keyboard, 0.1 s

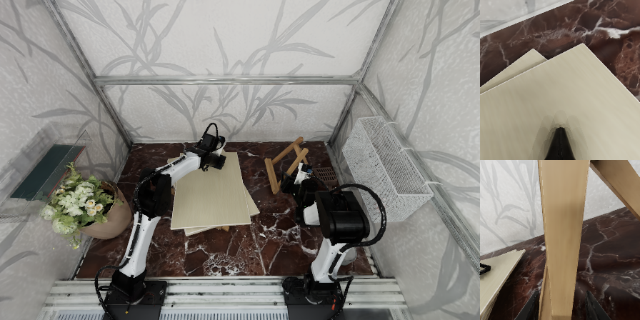R 207 769 557, -23 22 95, 89 43 12, 43. L -105 816 675, 26 80 55, 91 0 -42, 0. Camera 880, 0 77 64, 100 0 0

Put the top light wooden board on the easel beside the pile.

R> d2 r2 s10 L> d1
